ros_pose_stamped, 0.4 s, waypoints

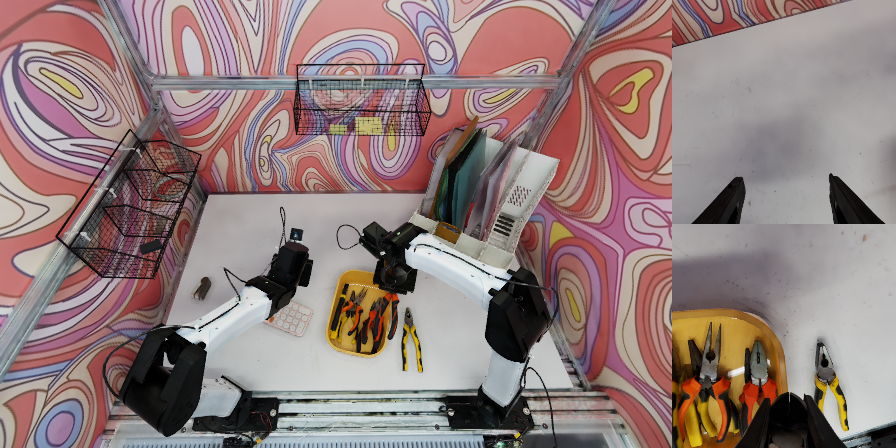R 277 -95 111, 9 -10 -99, -30 -95 7, 24. L 358 180 128, 78 0 -62, -12 -98 -16, 56. Camera -120 59 885, 63 0 -78, -1 -100 -1
right_pose: {position: {x: 0.2768, y: -0.0949, z: 0.1114}, orientation: {x: 0.987, y: -0.149, z: 0.050, w: 0.045}}
right_gripper: {position: 0.0235}
left_pose: {position: {x: 0.3583, y: 0.1796, z: 0.1275}, orientation: {x: -0.896, y: 0.089, z: -0.433, w: 0.045}}
left_gripper: {position: 0.0565}

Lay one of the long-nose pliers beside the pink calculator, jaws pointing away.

right_pose: {position: {x: 0.2418, y: -0.2198, z: 0.0681}, orientation: {x: 0.995, y: -0.019, z: 0.078, w: -0.059}}
right_gripper: {position: 0.0000}
left_pose: {position: {x: 0.2980, y: 0.0380, z: 0.1074}, orientation: {x: -0.963, y: 0.216, z: -0.154, w: 0.043}}
left_gripper: {position: 0.0407}
